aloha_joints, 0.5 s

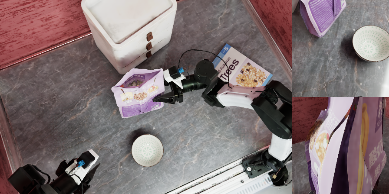R joints 22 117 54 55 -57 7, 383 2 143, 18 98 -9, 96 -20 -22, 55. L joints 24 77 69 -83 48 91, 239 275 217, 28 -68 -68, -92 -39 1, 33. Camera 177 136 1018, 22 -11 -97, -40 -91 1
[0.417, 1.341, 1.197, -1.450, 0.830, 1.595, 0.36, 0.388, 2.045, 0.951, 0.955, -0.996, 0.114, 0.60]

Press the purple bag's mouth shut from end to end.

[0.417, 1.341, 1.197, -1.450, 0.830, 1.595, 0.37, 0.386, 2.019, 0.960, 0.922, -1.009, 0.147, 0.16]
